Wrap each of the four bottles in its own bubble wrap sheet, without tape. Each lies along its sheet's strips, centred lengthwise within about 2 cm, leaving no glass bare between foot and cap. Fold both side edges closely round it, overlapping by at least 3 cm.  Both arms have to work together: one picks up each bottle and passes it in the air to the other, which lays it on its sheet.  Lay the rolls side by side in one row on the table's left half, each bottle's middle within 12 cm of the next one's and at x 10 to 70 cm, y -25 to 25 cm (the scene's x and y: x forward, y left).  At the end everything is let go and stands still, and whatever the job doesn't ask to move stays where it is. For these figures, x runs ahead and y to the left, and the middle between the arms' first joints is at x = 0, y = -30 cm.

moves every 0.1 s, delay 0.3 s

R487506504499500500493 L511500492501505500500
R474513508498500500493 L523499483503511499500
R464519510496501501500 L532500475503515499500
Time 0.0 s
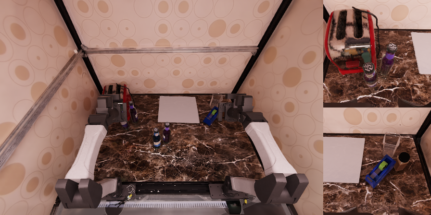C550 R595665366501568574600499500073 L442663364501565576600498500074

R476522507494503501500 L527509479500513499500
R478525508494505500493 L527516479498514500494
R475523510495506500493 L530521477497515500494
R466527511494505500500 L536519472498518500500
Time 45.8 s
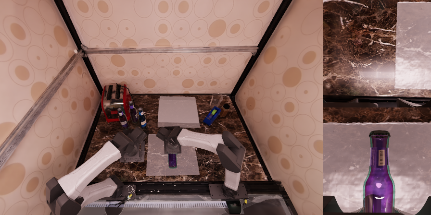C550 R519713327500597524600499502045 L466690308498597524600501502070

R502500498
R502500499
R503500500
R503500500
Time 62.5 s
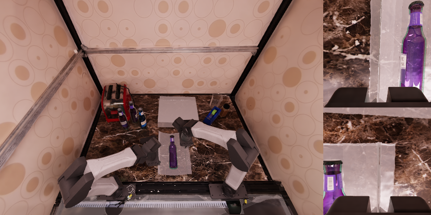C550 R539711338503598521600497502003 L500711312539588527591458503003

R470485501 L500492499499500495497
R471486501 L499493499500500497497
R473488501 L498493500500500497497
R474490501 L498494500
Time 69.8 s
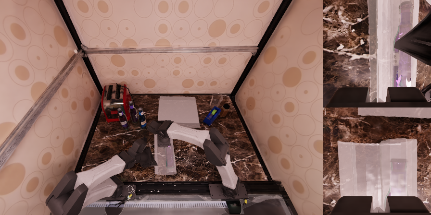C550 R506711337499597526600500503000 L496713311560575527578437503003

R496498499
R493484500
R490474503
R493469503
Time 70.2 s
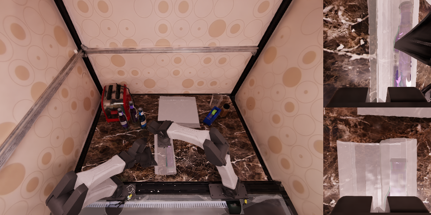C550 R506711337500597525600499503000 L496713311560576527578437503003

R498468502
R507471501
R514471502
R511480502
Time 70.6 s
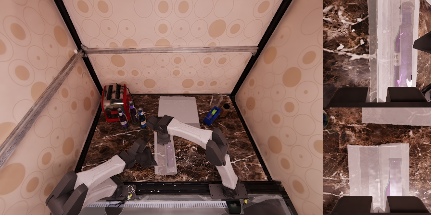C550 R506700337501597525600499502000 L496712311560575527578437503003

R505481505501499503500
R501485506502499503500
R501489504
R501490503
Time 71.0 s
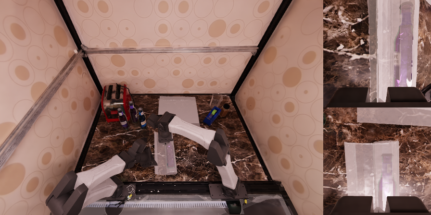C550 R509695336504597523600496502000 L496712311560575527578437503003

R501491503
R501491503
R501493503
R500496501
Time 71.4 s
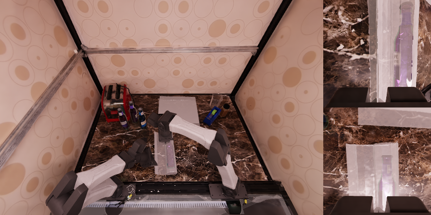C550 R509693336503597524600497502000 L496712311560575527578437503003

hold
hold
hold
hold
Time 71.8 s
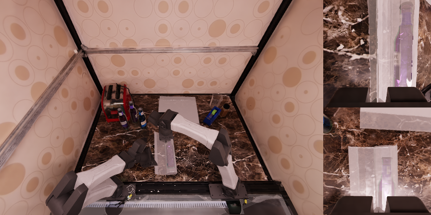C550 R509691337501597525600498503000 L496712311560575527578437503003

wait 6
R515499500
R529496500
R542493500
R532495501
R531496498
R534499494
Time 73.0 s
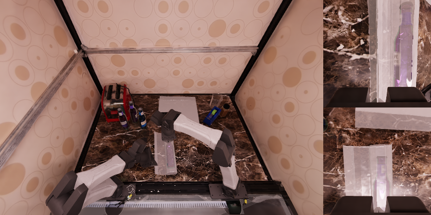C550 R514690337501597525600498502000 L496712311560576527578437503003

R542497492
R530497496
R530497495 L501498500500500505497
R534499492 L503496500500500510497
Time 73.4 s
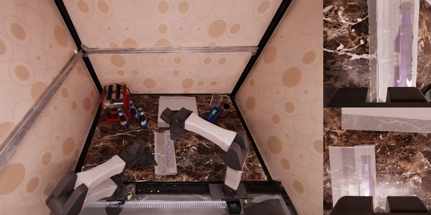C550 R525686336501597525600499502000 L496712311560575527578437503003

R542498491 L504495501501500513497
R530498494 L503498502501499510497
R531499493499498499514 L502498502501498511497
R536502491499498498509 L502498502501498513497
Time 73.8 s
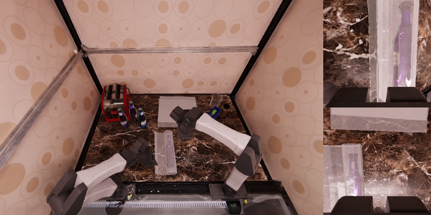C550 R536682335500597526600500501000 L496711311555579526582442503003

R542502491500498498507 L504496502502499515497
R543499492502498498505 L507494503502499515497
R544499493502498498515 L508494503502499515497
R542501494502497498500 L509493503502498515497
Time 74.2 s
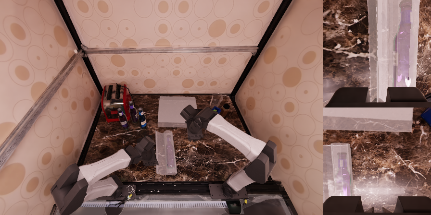C550 R547679334499596527600500501008 L497709311544586524589454503003

R543503494501497498510 L511493504502498515497
R542503493501496498510 L512493504503498515497
R541503493501496498505 L513494504503498513497
R540502493501496498509 L513495504503498513497
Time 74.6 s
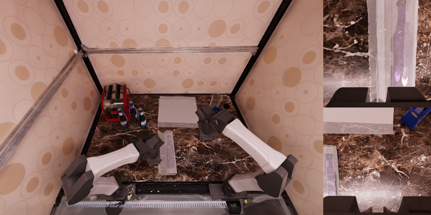C550 R561676332499595532600501500022 L500706311529593523595470503003

R540503493501495498510 L514497504503499513497
R539504493500495498505 L515498504503499512497
R540504492500495498509 L514500504503499509497
R540504492500494498511 L513501504503499508497
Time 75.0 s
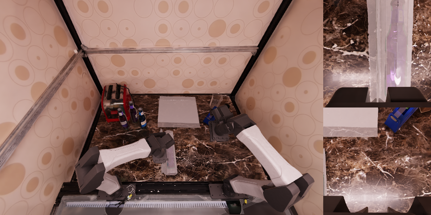C550 R576673331500593538600501498038 L505703311514596522599485503003

R538504492500494499505 L511501504503499507497
R522507493498493499500 L513502504503499507497
R508510495496492499500 L515502504503499507497
R499512496495493500500 L512502503503499504497
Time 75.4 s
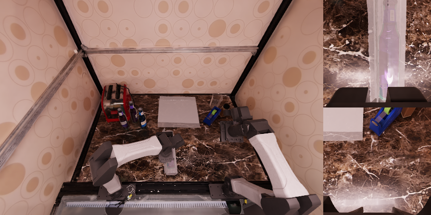C550 R590670330501590543600501496051 L510702311504597522600495503003

R499512497495496500500 L506502503504499502497
R500512497495498501500 L503500503504499501514
R500512497495499501500 L504500503503499501507
R500509498496500500500 L506499503503499501516
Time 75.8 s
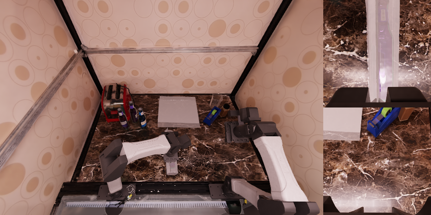C550 R594669329500590545600500502050 L514703312499598522600501503003

R500506499 L505501502502500502505
R500504500 L505502501502500502517
R500502500 L505502500502500502508
L510503500502499504505
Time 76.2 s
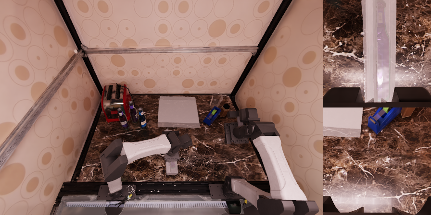C550 R594671328499591542600500503050 L516701312499597523600500503017

L516503501502499506500
L521505502502499507500
L522506502502499507500
L524506502502499506500
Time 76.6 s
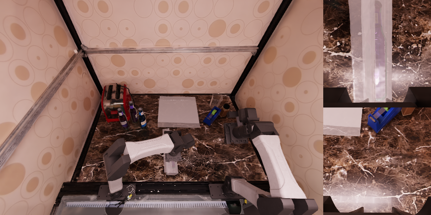C550 R594672328499591541600500503050 L519701312497597523600502502031

L526506502503499504500
L527504502503499498493
L527503502503499493493
L518494501503499492500
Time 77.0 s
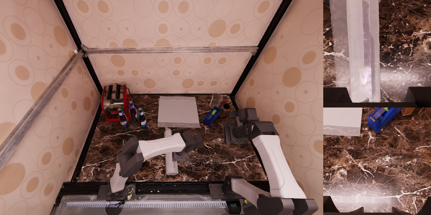C550 R594672328499591541600500503050 L527701313491597522600509502030

L512488500502499494500
L506486498501499496500
L505483497500499496500
L503484496500500497500
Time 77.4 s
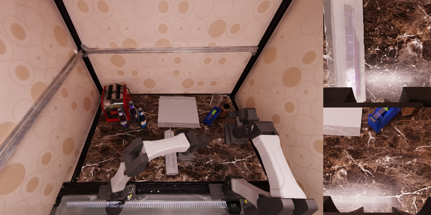C550 R594672328499591541600500503050 L534701314496597524600503503024

L503485497500500496500
L503485498501500496500
L501484497501500497500
L501482498501500496500
